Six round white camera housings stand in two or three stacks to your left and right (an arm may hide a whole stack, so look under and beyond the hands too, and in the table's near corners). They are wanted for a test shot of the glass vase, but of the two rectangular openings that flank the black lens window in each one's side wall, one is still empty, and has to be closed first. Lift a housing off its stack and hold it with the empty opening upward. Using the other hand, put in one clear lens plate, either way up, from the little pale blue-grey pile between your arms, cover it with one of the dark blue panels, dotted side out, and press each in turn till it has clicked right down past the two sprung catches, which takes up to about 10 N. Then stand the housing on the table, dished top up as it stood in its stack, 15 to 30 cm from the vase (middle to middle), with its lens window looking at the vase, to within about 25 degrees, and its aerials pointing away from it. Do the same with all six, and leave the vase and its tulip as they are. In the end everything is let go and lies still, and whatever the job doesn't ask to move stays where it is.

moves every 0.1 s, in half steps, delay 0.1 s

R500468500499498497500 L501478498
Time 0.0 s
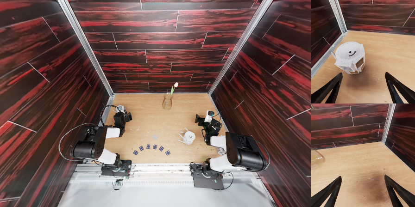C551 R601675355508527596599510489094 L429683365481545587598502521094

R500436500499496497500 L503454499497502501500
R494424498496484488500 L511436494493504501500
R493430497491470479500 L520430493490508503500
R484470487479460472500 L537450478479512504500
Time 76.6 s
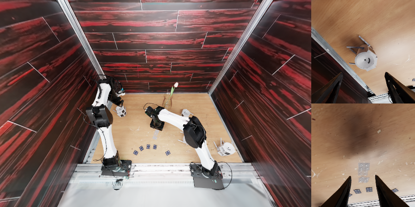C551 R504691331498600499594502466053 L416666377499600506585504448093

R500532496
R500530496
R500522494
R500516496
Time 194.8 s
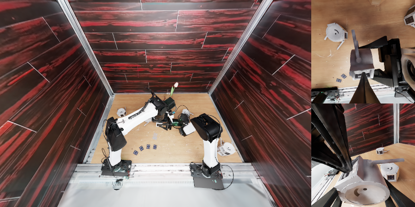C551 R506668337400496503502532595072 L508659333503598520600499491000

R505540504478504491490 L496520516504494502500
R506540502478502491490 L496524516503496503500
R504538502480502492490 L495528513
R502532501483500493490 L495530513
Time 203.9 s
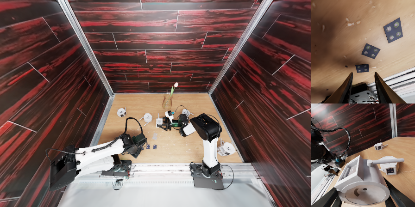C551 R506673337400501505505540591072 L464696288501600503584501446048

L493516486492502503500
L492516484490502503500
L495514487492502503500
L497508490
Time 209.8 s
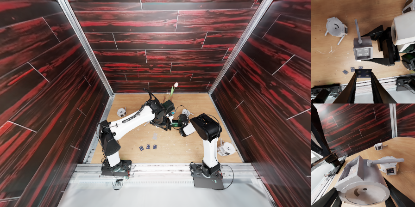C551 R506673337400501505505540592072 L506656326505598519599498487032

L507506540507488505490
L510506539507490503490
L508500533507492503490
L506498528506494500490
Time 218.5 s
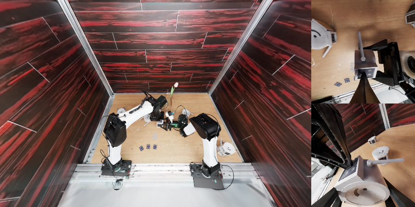C551 R508681339401508511513553584072 L508671338520598503597480490000

R491444485531488513490 L491588496484502517500
R493444491531490513490 L492586499487502516500
R495446496531494513490 L494588504489502515500
R496446498531496513490 L495586507489502515500
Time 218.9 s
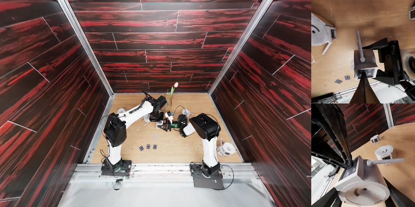C551 R507681337401508507510553584072 L507671336520598499597480490000

R496446500530496512490 L494586508491502516500
R496446500530496512490 L494586510491502516500
R497448503529498514490 L495588511491502516500
R497450503529498514490 L495588511493502517500
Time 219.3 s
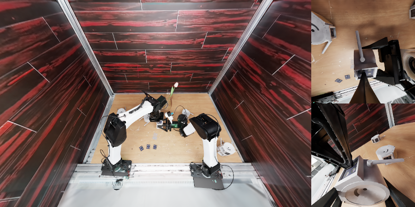C551 R507681337401508506510553584072 L507671336520598499597480490000

R497452503529498514490 L495590511493502517500
R497452503529498514490 L495590513493502517500
R497452503529498514490 L495564507493502517500
R496452505529500514490 L496538500493502517500
R496454505529500514490 L495516496494502515500
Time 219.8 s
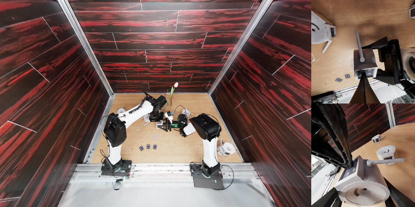C551 R507679337400507505508552585072 L507669336520598498598480490000

R500464506525502512490 L497502492494502515500
R501478507520506508490 L502500490510498513500
R505492509515508506490 L506496492524496510500
R508504512507512503490 L509492495537492509500
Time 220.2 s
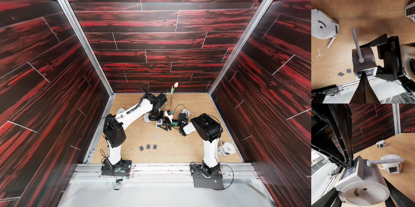C551 R505672335400501499500542591072 L506662333518598501598482489000

R510516517500514500490 L513484499543490505500
R512526524493518497490 L515502511533490505500
R512536524485518494490 L513518516519492501500
R512544524480518492490 L514524519508494501500
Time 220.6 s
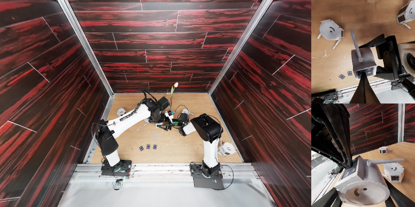C551 R505668334400497498497532595072 L506658331516597519598486488000

R510544519480514492490 L514526514504496500500
R505544513480510492490 L511526509
R503544508480508492490 L511526505
R502540505481504492490 L510524502
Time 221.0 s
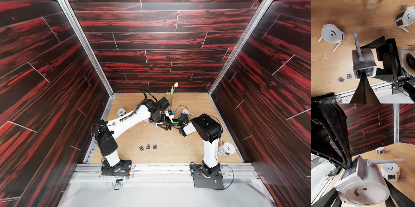C551 R506669336400497503502533594072 L507659333516596522598486489000

R503538503481504492490 L508522501
R501534503483502493490 L509518499
R502528501485500494490 L506512500
R502520501489500495490 L506506500
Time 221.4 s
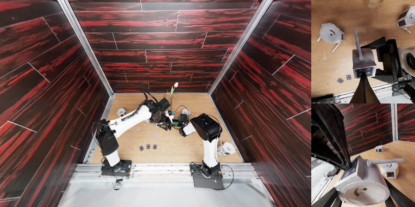C551 R506671337400499504504537593072 L507662333515597521599487490000

R501514498491500496490
R501510498493500497490 L504496500
R501508498 L503494499
R501504498 L503496499
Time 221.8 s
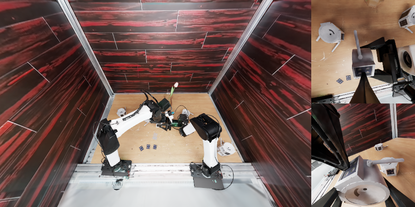C551 R506673337400500505504540592072 L507662333515597521599487490000

L503496499
L503496499
L501496498
L501496498
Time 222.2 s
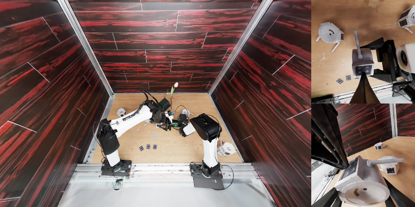C551 R506674336400501505505541591072 L507662333515597521599487490000

L500496500
L500496500
L500496500
L500496500
L500496500
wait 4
L502498501
L501502503
L501506503
L500510504
L500516504
L499522502
L500526504
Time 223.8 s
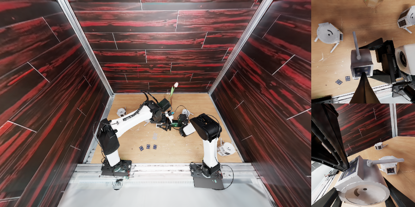C551 R506674336400501505505541591072 L508663333516596521599486490000

L500532504
R499496502 L499538508
R499492502 L498548510
R497486503509498504490 L495554511
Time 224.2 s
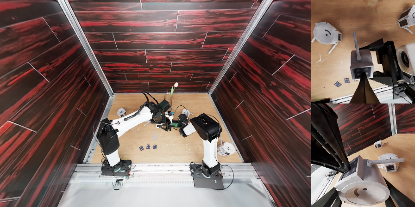C551 R507676337400503506507545589072 L509666334517596522598485490000

R496482500511498505490 L494560510
R496478500513498505490 L491568511495500507500
R494474498515496506490 L487576510493500508500
R493470495515494506490 L486572507492500510500
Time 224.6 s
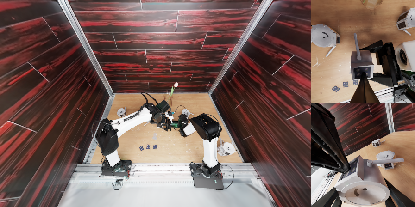C551 R507678338400505508510547588072 L509668336520595525598482489000

R494470493516492509490 L485580505491498511500
R493468491516492509490 L485584505490498513500
R493466491517492507490 L483590506490498513500
R493464491519492508490 L483586506490498513500
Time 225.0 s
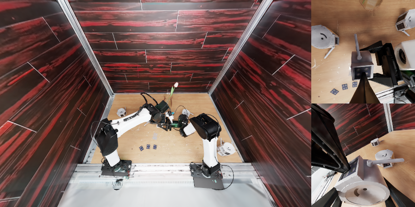C551 R508679338401505509511548587072 L509669336521594526598481489000

R492462493519492508490 L483590506488498514500
R491462490518492509490 L482596508487498516500
R491462490518492509490 L480602507489498517500
R491462490520492508490 L479606509489498517500
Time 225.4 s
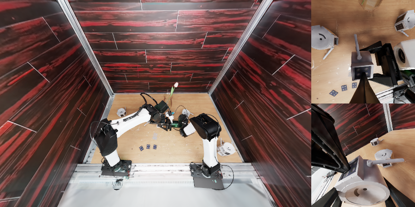C551 R508679339401506510511549586072 L509669337523594526597479489000

R489458489522490509490 L480606507488498519500
R490454487523490512490 L479600504488498519500
R489452485525488512490 L478598502485498520500
R489452485525488512490 L478598500472500521500
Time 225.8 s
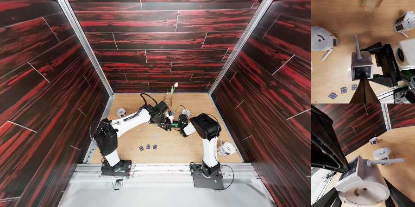C551 R508680339401507511513551585072 L510670337524593527597479488000

R489450485526488511490 L477598499456504523500
R489450485526488511490 L478596495444506525500
R486450481528486511490 L476596490440508525500
R484450476528484511490 L473596487452506523500
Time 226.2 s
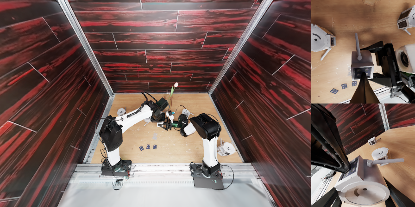C551 R509681340401508513515552584072 L510670339523597511597478489000

R484448476528484511490 L472594484465504522500
R484446476530484512490 L472594484476502521500
R485446479530484512490 L473594487480502522500
R488446482530486512490 L476592490483502521500
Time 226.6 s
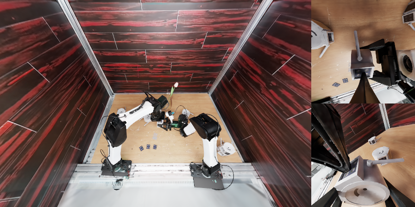C551 R508681339401508511514553584072 L510671338522597503597478490000

R489446485531488513490 L477592493483502521500
R492446488531490513490 L480592496485502520500
R494446493531492513490 L481592499487502521500
R495446496531494513490 L484590502490502520500
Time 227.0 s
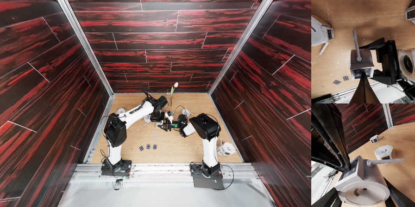C551 R507681338401508508511554584072 L509671336522598500597478490000

R494446498531494513490 L483590504490502520500
R494446498531494513490 L483590504490502520500
R494446498531494513490 L483590506503500519500
R494446498531494513490 L484590508519496516500
R496446498531496513490 L483590510533494515500
